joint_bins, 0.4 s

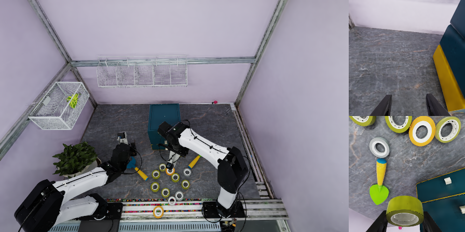R joints 46 100 87 -74 13 -108, 258 -95 146, 19 -12 -98, 47 88 -2, 47. L joints -33 69 23 18 -33 -20, 326 195 136, 92 3 -40, 7 -99 8, 46. Camera -115 -65 899, 64 0 -77, -1 -100 -1

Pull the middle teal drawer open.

113 106 125 112 131 124 5 90 142 147 100 98 100 128
